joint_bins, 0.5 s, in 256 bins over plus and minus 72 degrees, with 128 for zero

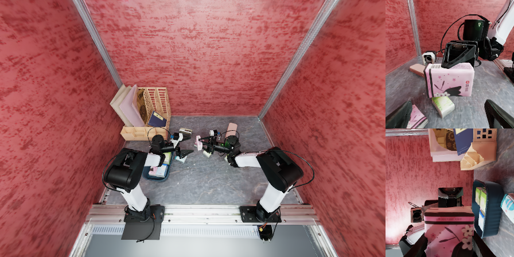R joints 27 106 43 64 -48 92, 340 7 186, 26 96 -2, -2 -1 -100, 44. L joints -12 103 37 66 67 -1, 328 70 183, 17 -98 -1, -98 -18 2, 88. Camera -50 58 797, 63 -1 -77, 0 -100 1

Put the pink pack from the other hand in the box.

128 128 128 128 128 128 114 119 131 132 127 120 126 254
